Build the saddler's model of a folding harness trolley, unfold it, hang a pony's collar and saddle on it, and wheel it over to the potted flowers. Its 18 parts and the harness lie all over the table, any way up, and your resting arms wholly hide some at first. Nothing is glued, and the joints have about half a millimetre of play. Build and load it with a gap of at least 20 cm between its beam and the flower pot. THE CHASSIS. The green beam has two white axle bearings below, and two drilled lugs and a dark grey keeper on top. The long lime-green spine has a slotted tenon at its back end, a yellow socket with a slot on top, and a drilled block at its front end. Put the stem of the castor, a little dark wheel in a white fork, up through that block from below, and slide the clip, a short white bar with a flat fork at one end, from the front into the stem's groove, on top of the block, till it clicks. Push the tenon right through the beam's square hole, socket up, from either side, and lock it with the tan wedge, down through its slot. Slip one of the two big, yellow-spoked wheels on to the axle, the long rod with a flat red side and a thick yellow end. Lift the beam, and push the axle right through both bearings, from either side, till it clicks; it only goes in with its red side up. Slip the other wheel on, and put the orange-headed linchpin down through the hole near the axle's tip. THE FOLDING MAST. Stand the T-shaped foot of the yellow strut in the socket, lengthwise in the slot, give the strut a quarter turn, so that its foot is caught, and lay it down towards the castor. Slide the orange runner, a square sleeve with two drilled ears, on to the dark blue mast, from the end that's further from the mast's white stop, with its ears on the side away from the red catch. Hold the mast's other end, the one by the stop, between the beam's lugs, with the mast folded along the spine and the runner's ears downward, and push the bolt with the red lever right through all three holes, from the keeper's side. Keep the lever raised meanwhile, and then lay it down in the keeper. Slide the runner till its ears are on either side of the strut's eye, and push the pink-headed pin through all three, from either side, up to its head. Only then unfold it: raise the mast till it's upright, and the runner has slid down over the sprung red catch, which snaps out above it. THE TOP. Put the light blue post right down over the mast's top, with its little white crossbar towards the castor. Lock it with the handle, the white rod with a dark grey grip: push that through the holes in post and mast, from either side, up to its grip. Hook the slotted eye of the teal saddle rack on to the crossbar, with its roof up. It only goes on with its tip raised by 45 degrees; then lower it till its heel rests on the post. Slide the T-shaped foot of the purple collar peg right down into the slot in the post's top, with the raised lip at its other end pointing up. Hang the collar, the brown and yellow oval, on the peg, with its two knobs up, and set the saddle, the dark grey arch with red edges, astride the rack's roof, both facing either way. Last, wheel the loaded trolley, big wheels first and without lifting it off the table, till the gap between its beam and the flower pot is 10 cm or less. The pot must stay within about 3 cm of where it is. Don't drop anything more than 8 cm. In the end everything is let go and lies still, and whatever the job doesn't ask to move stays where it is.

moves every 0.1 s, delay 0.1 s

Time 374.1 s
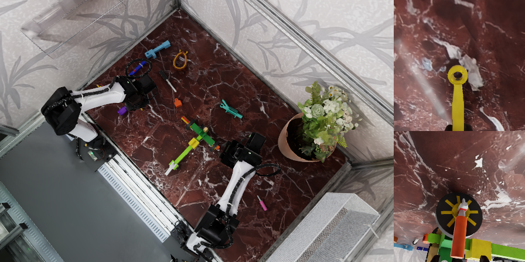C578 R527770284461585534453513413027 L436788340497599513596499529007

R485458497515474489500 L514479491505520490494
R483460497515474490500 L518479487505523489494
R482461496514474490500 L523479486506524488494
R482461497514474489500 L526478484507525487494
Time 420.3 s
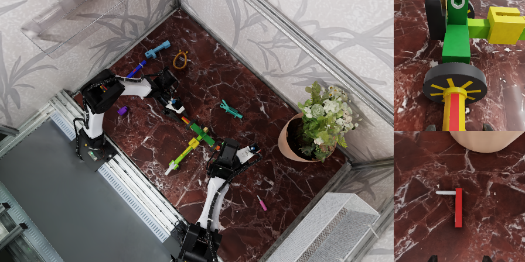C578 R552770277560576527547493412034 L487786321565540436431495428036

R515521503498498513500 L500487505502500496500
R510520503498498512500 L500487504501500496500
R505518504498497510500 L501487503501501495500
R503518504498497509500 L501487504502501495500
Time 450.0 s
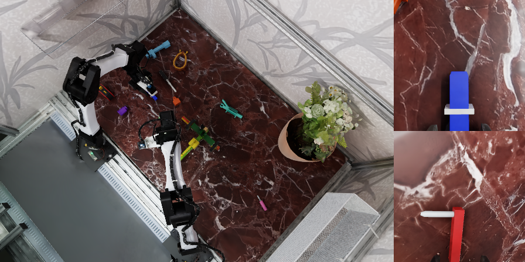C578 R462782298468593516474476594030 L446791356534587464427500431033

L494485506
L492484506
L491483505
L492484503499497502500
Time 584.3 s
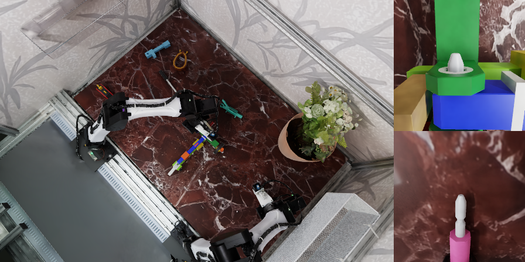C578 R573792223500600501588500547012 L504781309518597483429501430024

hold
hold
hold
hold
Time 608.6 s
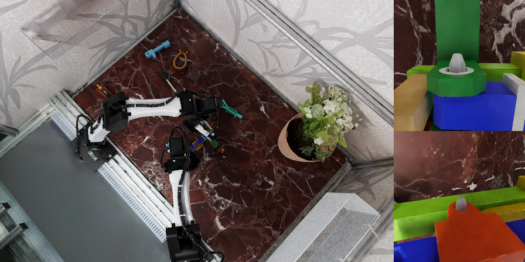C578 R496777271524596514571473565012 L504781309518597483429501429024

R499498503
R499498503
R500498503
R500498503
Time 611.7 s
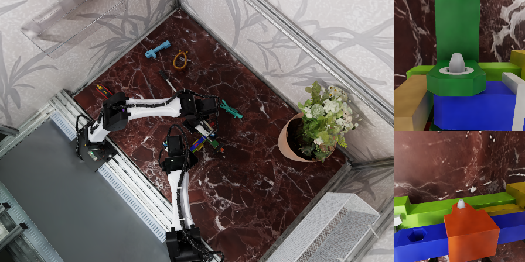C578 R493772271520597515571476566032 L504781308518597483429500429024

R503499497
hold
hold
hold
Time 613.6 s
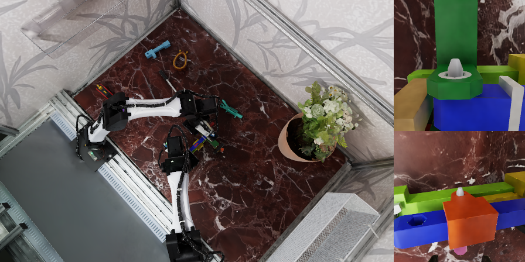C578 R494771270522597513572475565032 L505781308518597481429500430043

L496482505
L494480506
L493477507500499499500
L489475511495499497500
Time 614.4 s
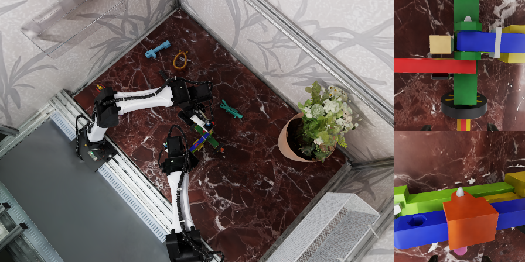C578 R494771270522597513572475565032 L499770315524594475430499428043

L480506515483503485500
L489505509485504484500
L497501502490504487500
L500499500492503487500
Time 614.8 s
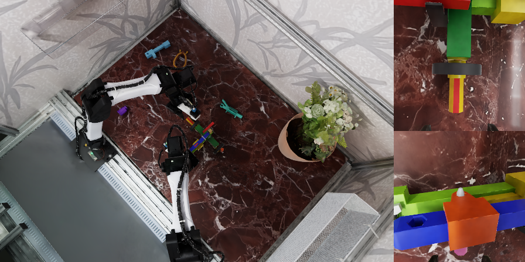C578 R494771270522597513572475565032 L490773323532587462431493428043

L499500500492503487500
L496502501492502488500
L497502504493501489500
L498502503494501490500
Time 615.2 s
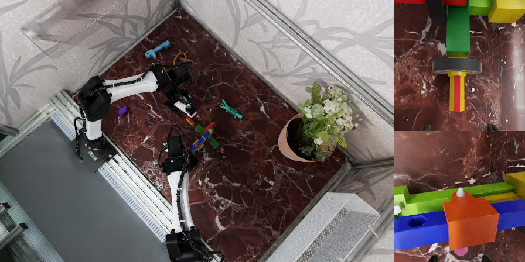C578 R494771270522597513572475565032 L489774324539581456430495429043

L500499499495501492500
L500500498494501491500
L500502497494501490500
L500504497493500490500
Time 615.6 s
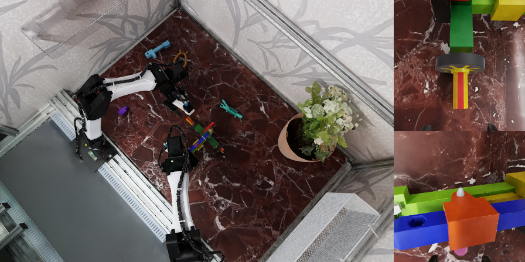C578 R494771270522597513572475565032 L489776325543577453429497429043

L501502497495500492500
L503498498496501494500
L502496498497501495500
L501497497497501496500
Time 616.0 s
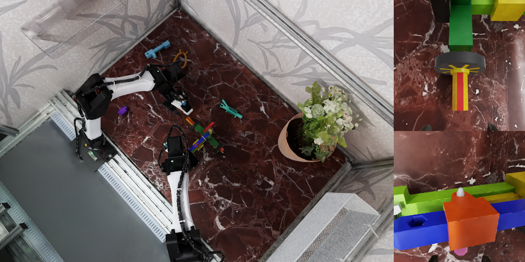C578 R494771270522597513572475565032 L489777325547573451429498429043

L500497498498500497500
L500498498498500498500
L499499498
L499499498
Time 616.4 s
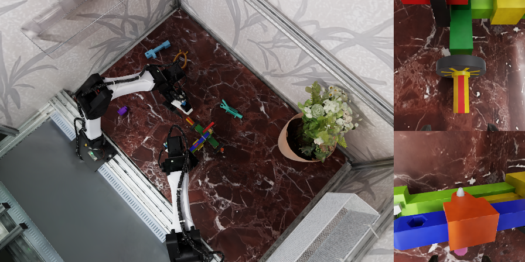C578 R494771270522597513572475565032 L489777325548572450429499430043

L499499498
hold
hold
hold
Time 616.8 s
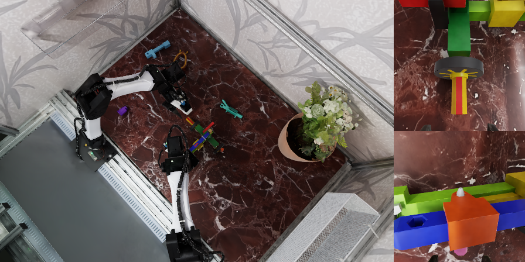C578 R494771270522597513572475565032 L489776324549571450429499430043

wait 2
L502503497
L505506493
L507509492
L508510492
L509511492
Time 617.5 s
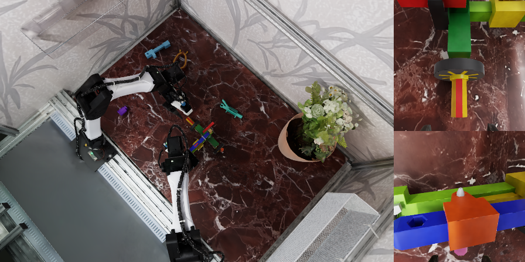C578 R494771270522597513572475565032 L490777324550571450429500430043

L508514492
L508516493
L508518493
L509519493
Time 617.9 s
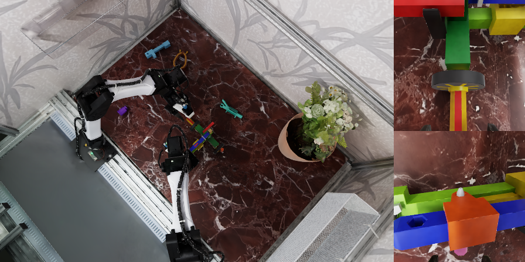C578 R494771270522597513572475565032 L492778321551570450429501430043

L508521494
L506522495500499503500
L504522496500499504500
L504522497500499504500
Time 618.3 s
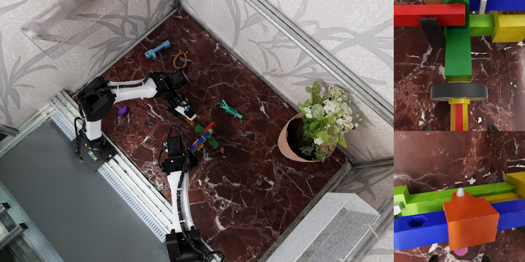C578 R494771270522597513572475565032 L494779319551569450429502430043

L505521497500499504500
L505522496500499504500
L504522496500499505500
L502521497500499505500
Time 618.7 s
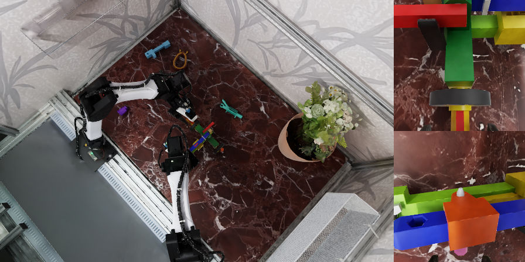C578 R494771270522597513572475565032 L495781318552569449429502430043

L501519499500499505500
L500517500501499504500
L500517500501499504500
L500517500501499504500
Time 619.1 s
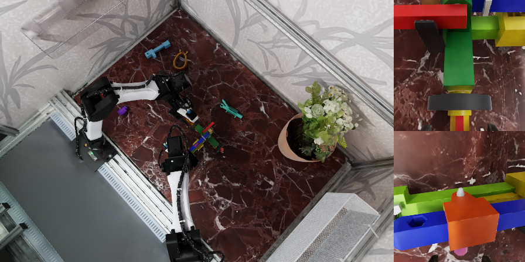C578 R494771270522597513572475565032 L496781317552569449429502430043

L500517500500499505500
L499515500500500504500
L499510501501500503500
L501502501
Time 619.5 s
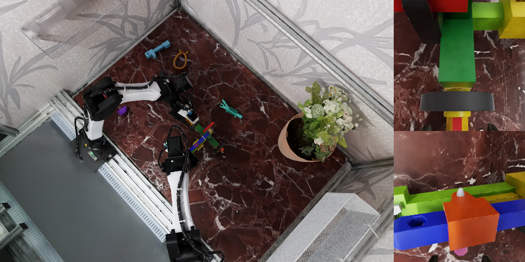C578 R494771270522597513572475565032 L495786317549570449429499430043

L501498501
L501498500
L501497501
L501497501
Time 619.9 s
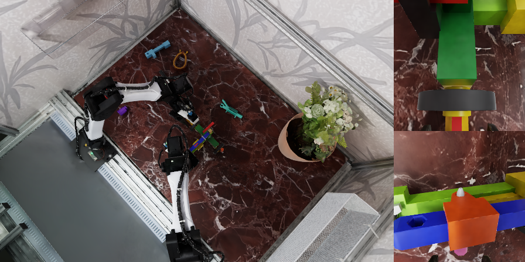C578 R494771270522597513572475565032 L495786317549571450429499430043

L501497501
L501497501
L501497501
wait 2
L500499500499500500460
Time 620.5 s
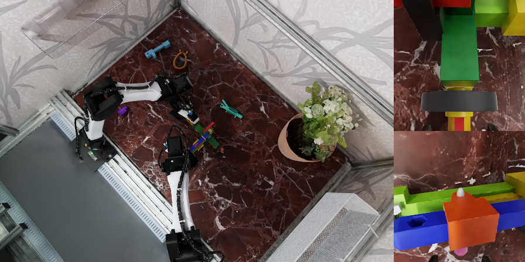C578 R494771270522597513572475565032 L496786317549571450429499430043

L500499500500500500460
L500499499500500499478
L501499499500500499484
L500500500500500499484
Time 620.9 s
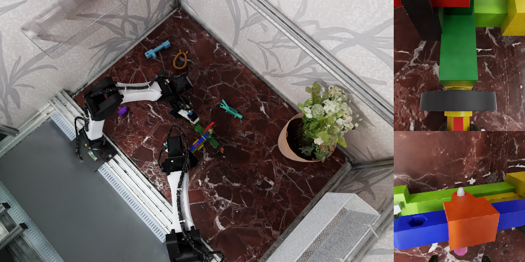C578 R494771270522597513572475565032 L496786317549571450429499430016

L500499500500500499484
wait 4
R499496499502496501500
R499491499505493502500
R497487497508487502500
R496484495511483503500
R495484495513480502495
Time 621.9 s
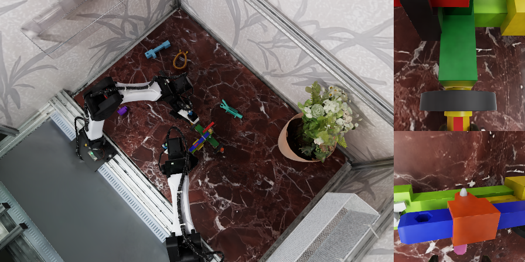C578 R493769270520596518567473569032 L496786317549571450429499430016

R494487498514478502495
R493491499515477500500
R492493500516477500500
R492494501517477499500
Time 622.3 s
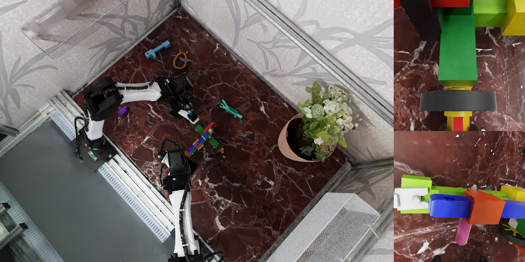C578 R492767267513594532552465578028 L496786317549571450429500430016

R492493503518478498500
R492493504518478497500
R492494505519478496500
R492494505520478495500
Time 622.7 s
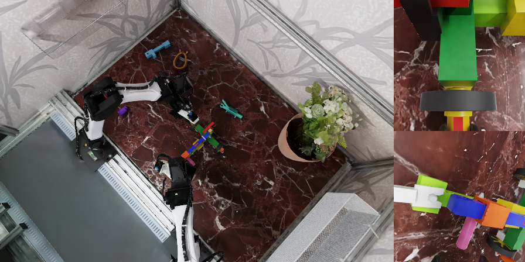C578 R490767265507588547534454582028 L496786317549571450429500430016

R492494505520479495500
R492493506521479494500
R492493507521480493500
R492493507522481492500
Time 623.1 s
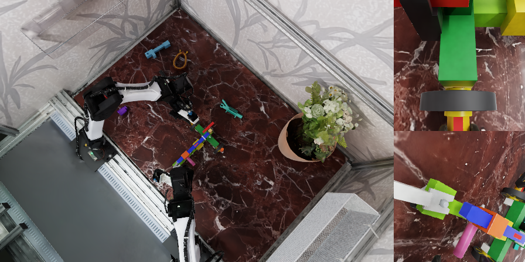C578 R488768264500580560514440579028 L496786317549571450429500430016

R493493507522481492500
R492492508523482491500
R493491508523482490500
R493490509524483489500
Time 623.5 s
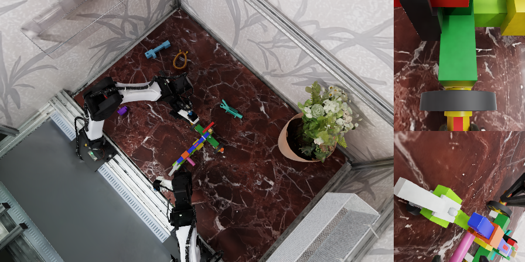C578 R486770264495570571495428570028 L496786317549571450429500430016

R493489510525483489500
R494489511525484489500
R494487512525485489500
R495485512523488490500
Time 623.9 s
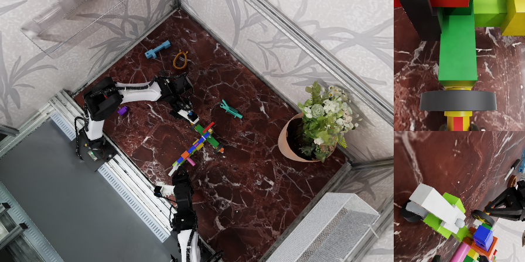C578 R485772264489558581477420555028 L496786317549571450429500430016

R495485512521490491500
R497485510516493494500
R499485507512496497500
R500486505509498499500
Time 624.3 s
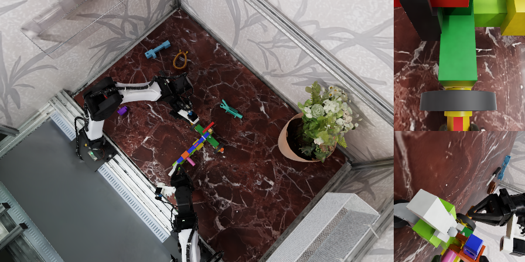C578 R483772267486548586465416541028 L496786317549571450429500430016

R500490503507499500500
R501493501506499500500
R501494501505499501500
R501496500503500501500
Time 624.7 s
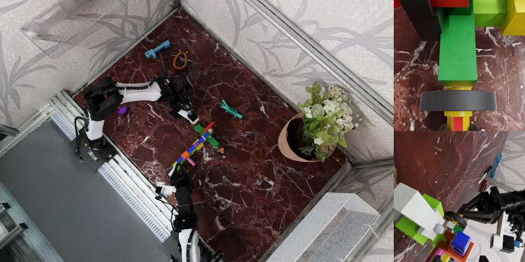C578 R483770268485544588464414537028 L496786317549571450429500430016

R500496500
R499497500
hold
hold
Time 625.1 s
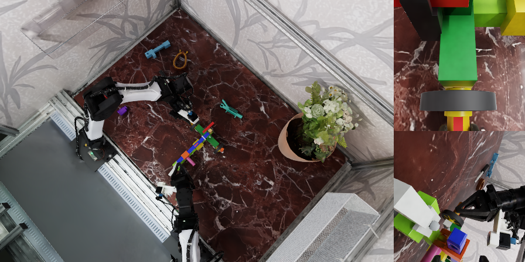C578 R484769268485542589464413535028 L496786317549571450429500430016

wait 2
R500502502
R500503505
R499505507
R499505509
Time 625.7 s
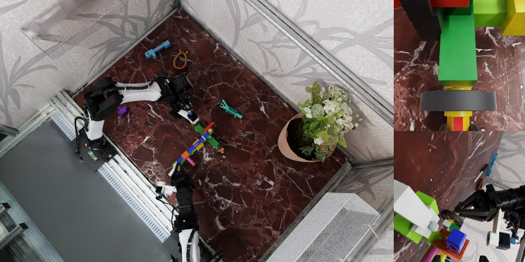C578 R484769268485542589464413535028 L496786317549571450429500430016

R499502510
R499500511
R498498512502500500500
R498497513
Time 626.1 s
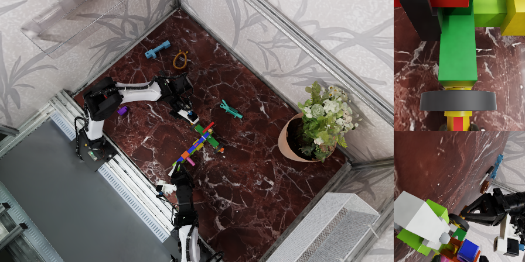C578 R483772270485544588464414537028 L496786317549571450429500430016

R498496514
R499498514
R499499513
R499500513
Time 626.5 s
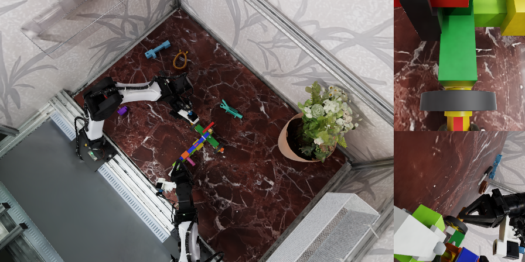C578 R483773272484543589464414535028 L496786317549571450429499430016

R499499510
R499498508
R500498506
R500498506
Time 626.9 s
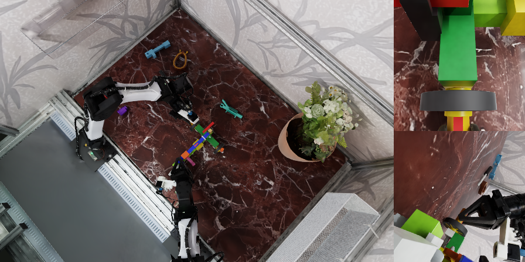C578 R483773274484543589464413535028 L496786317549571450429499430016

R499498506
R499497505
R500498505
R500498503
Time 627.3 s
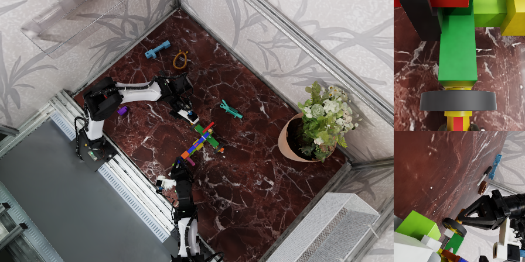C578 R483773275484542589464413535028 L496786317549571450429499430016

hold
hold
R500500500500499501494
R499500500499499501494
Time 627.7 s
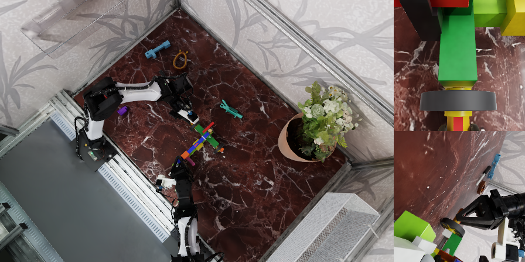C578 R483773275484542589464413535027 L496786317549571450429499430016

R500498500499500502500
R500497500499500503500
R500494499498501506500
R500491500498501508500
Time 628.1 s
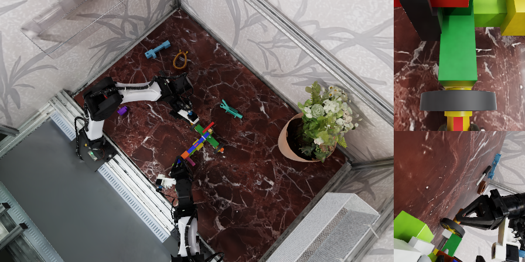C578 R483772276484543589465413536023 L495786317549571450429499430016

R499488501498501509500
R500488501498501510500
R500487502499501510500
R500485503499502510500
